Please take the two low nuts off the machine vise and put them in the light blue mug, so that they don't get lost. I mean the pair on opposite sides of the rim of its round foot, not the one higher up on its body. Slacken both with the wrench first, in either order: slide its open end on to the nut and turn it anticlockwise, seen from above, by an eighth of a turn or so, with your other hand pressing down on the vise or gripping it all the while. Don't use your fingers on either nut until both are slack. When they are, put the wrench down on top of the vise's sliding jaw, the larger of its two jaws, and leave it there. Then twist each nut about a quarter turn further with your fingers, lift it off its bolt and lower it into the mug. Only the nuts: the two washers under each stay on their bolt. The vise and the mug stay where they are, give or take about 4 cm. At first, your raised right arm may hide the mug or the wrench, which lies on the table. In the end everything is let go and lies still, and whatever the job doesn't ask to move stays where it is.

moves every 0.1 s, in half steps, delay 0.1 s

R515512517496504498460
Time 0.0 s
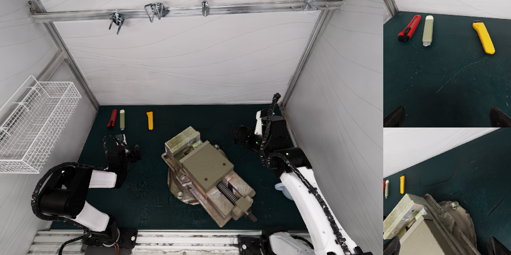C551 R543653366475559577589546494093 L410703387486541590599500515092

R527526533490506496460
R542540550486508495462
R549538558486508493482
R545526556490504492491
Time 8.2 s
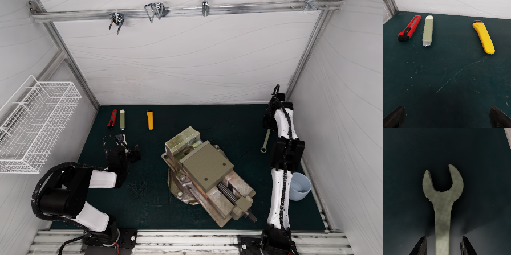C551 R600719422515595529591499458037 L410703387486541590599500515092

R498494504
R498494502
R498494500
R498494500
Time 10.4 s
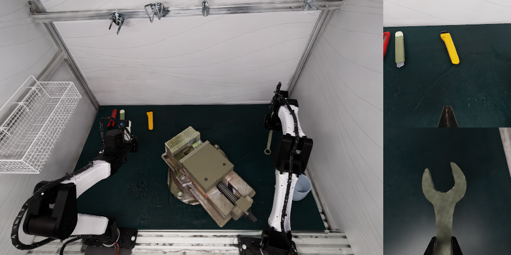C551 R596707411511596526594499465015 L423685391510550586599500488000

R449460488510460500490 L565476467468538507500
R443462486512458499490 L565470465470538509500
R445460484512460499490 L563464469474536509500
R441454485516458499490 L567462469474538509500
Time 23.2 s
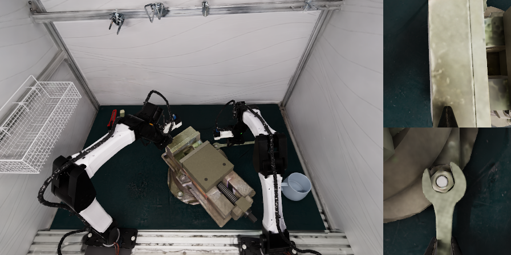C551 R536714390466594497492500600015 L470679376542586530560499420000

L474590463469500521500
L474590463469500521500
R500496500 L474590463469500521500
R500494500 L474590463469500521500
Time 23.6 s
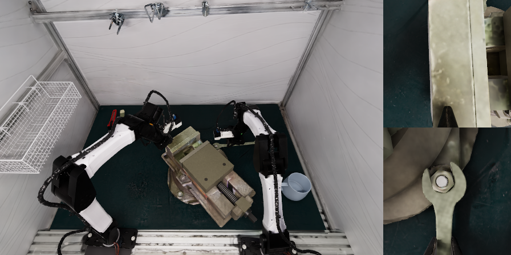C551 R536714390465594497492500600015 L470679376542586530560499420000

R500494500 L474590463469500521500
R500494500 L474590463469500521500
R500494500 L474590463469500521500
R500494500 L472590463469500523500
R500496500 L472590463469500523500
R500496500 L472590463469500521500
R500496500 L472590463469500521500
R500496500 L474590463469500521500
R500496500 L474590463469500521500
R500496500 L474590463469500523500
R506494502 L474590463469500523500
R512494503 L472590463469500521500
R522494507 L472590463469500521500
R531494511 L474590463469500521500
R537490512 L474590463469500521500
R543490512498502498490 L474590463469500523500
R542488508498506498490 L472590463469500523500
R540488498494512498490 L472590463469500521500
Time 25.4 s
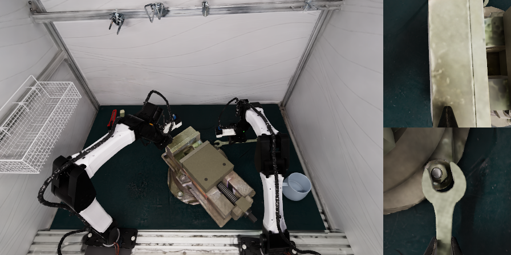C551 R539710393465594501493497600015 L470679376542586530560499420000

R531476477490520498490 L472590463469500521500
R525454467490530498490 L472590463469500523500
R518426457492540498490 L474590463469500523500
R514410455494550498490 L474590463469500521500
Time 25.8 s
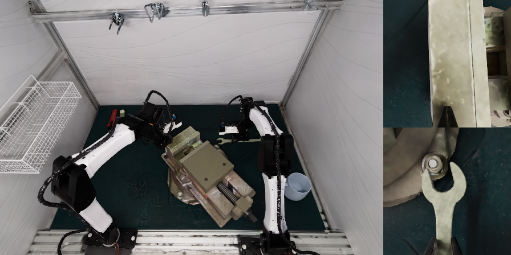C551 R541705392465594503502497600015 L470679376542586530560499420000

R508406452492556498490 L472590463469500521500
R502412446490558498490 L474590463469500521500
R493420440488560499490 L474590463469500523500
R481424433486560497490 L474590463469500523500
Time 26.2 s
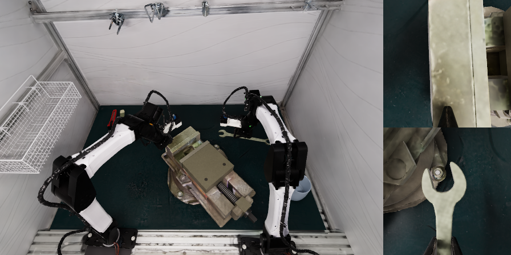C551 R541687386465593515527494596015 L470679376542586530560499420000

R469428427486562497490 L472590463469500521500
R465430425486564497490 L472590463469500521500
R467448427486560495490 L472590463469500521500
R469464435486556495490 L474590463469500523500
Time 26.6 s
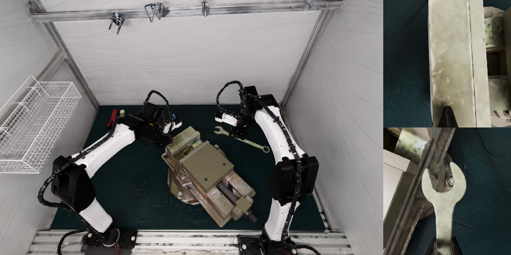C551 R532671375468592522550497587015 L470679376542586530560499420000

R475480443486552493490 L474590463469500521500
R474490447486550493490 L472590463469500521500
R470492447488550493490 L474590463469500521500
R466490445490550492490 L474590463469500523500
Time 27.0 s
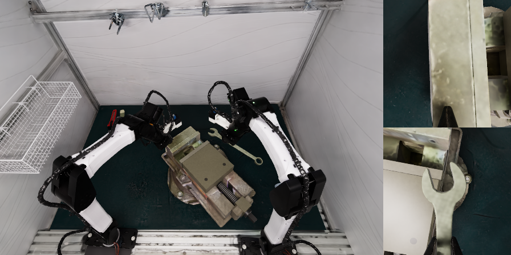C551 R524664364472593524566501575015 L470679376542586530560499420000

R485496467494540492490 L474590463469500523500
R485500469494540492490 L472590463471500521500
R478504465494542490490 L472590463469500521500
R468504455494544490490 L472590463469500521500
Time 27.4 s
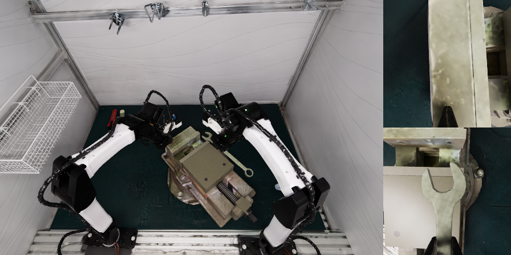C551 R516661356475594525577504563015 L470679376542586530560499420000

R475504467496536490490 L472590463469500523500
R481504469498540492490 L474590463469500523500
R477508469500544490490 L474590463469500521500
R466506459500546490490 L472590463469500521500
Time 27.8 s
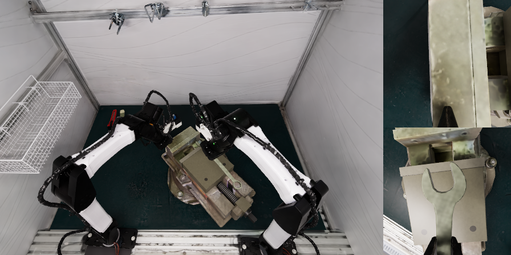C551 R508660347479595525585505552015 L470679376542586530560499420000

R475508471500536492490 L472590463469500523500
R479510477502540492490 L474590463469500523500
R475512477504544492490 L474590463469500521500
R461514468504546490490 L472590463469500521500
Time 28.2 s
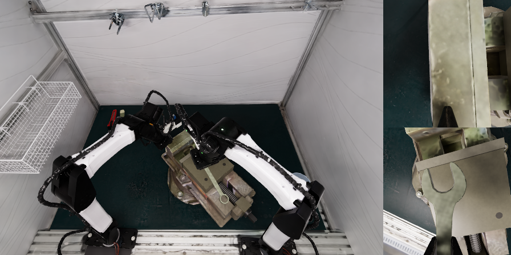C551 R501661338483595525592506540015 L470679376542586530560499420000

R469514477504538492490 L472590463469500523500
R469520485504542490490 L474590463469500523500
R463526488506544490490 L474590463469500521500
R453532478506546490490 L472590463469500521500
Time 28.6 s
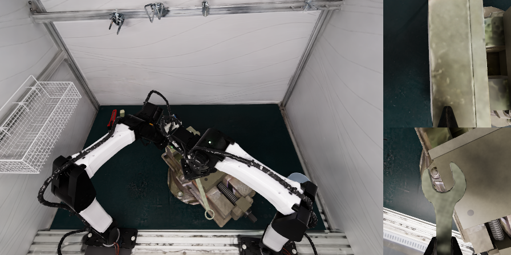C551 R494661329486596525596507526015 L470679376542586530560499420000

R461528488506536490490 L472590463469500523500
R466530492508540490490 L474590463469500523500
R462532492510544492490 L474590463469500521500
R453540484510546490490 L472590463469500521500
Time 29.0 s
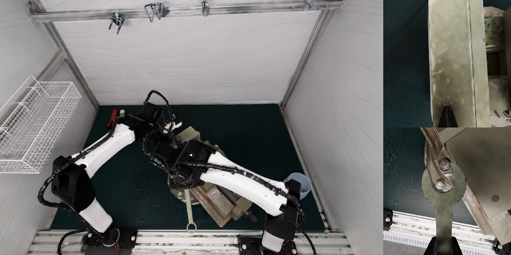C551 R486665322490596525599507512015 L470679376542586530560499420000

R447552478508546490490 L472590463469500523500
R449558482510550490490 L474590463469500523500
R458558490510548490490 L474590463469500521500
R460564494510550490490 L472590463469500521500
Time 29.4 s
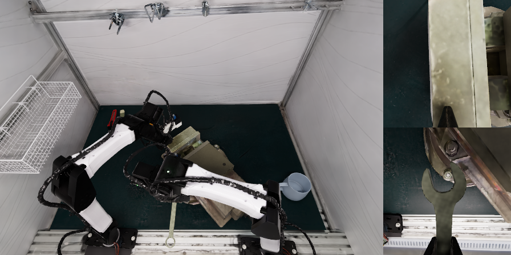C551 R477672314496597524600505493015 L470679376542586530560499420000

R460570498509550488490 L474590463469500521500
R466566504511546487490 L474590463469500523500
R468574507511546487490 L474590463469500521500
R472578507509548488490 L472590463469500521500
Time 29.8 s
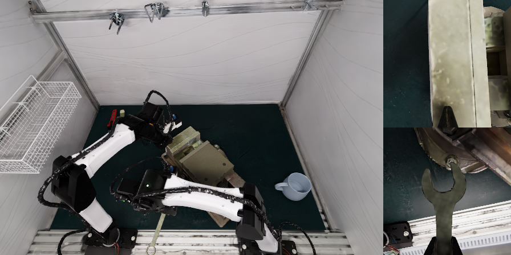C551 R471681309503597522596503473015 L470679376542586530560499420000

R479566515509542488490 L472590463469500523500
R479572515509542488490 L474590463469500523500
R483572515508540490490 L474590463469500521500
R487568513508536490490 L472590463469500521500
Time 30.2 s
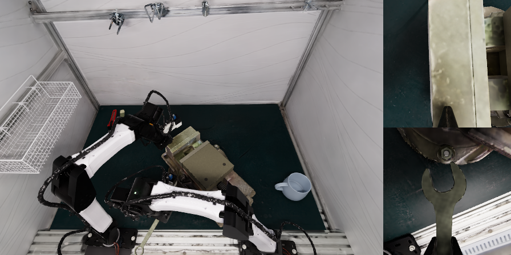C551 R467690308511597521589500454015 L470679376542586530560499420000

R489566515506530490490 L472590463469500521500
R493560514506524490490 L474590463469500523500
R495554516504520490490 L474590463469500521500
R497548516503516488490 L472590463469500521500
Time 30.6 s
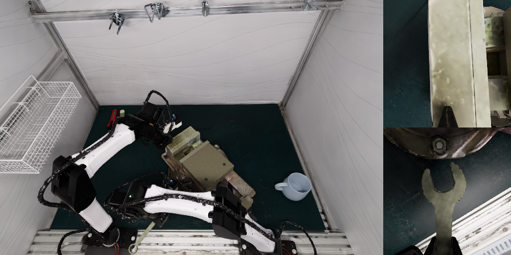C551 R465697307514597518581499442015 L470679376542586530560499420000

R501544518505514488490 L472590463469500521500
R503542520505510488490 L474590463469500523500
R507540522505506488490 L474590463469500523500
R509544522505504488490 L472590463469500521500
